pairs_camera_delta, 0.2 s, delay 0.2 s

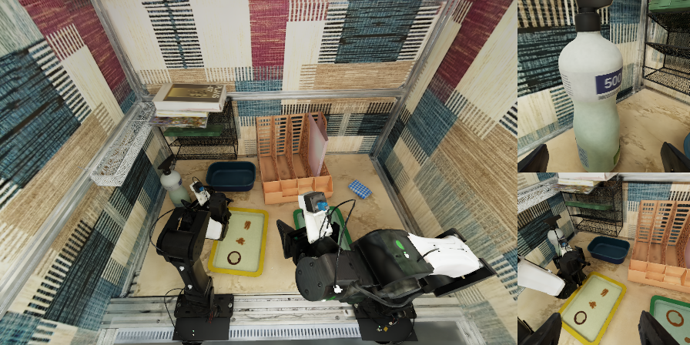R 80 108 500, -41 -40 82, 91 -26 33, 65. L -275 93 908, -78 -41 47, 62 -57 54, 91. Camera 882, -3 -66 -75

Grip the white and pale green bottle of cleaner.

R: position x=+0 y=+0 z=+0 grip=+1 | L: position x=-10 y=-5 z=-13 rotation rx=+2.7 ry=-2.9 rz=-2.2 grip=+1
